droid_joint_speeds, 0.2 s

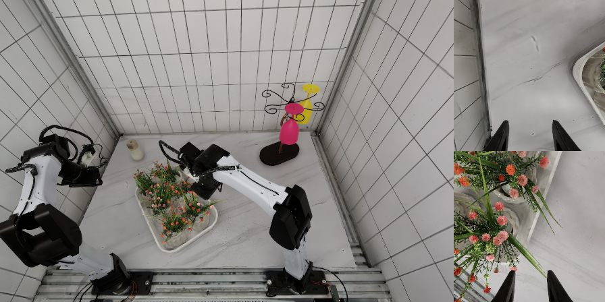R joints 51 107 106 -76 4 -2, 260 0 190, 20 13 -97, 79 -60 9, 33. L joints 27 91 88 -74 6 25, 299 436 192, 25 0 -97, 0 -100 0, 42. Camera -133 -94 862, 65 3 -76, 0 -100 -4

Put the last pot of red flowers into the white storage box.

[-0.44, -0.85, -0.97, 0.20, -0.18, -0.17, 0.64, 0.00, 0.00, 0.00, 0.00, 0.00, 0.00, 0.54]
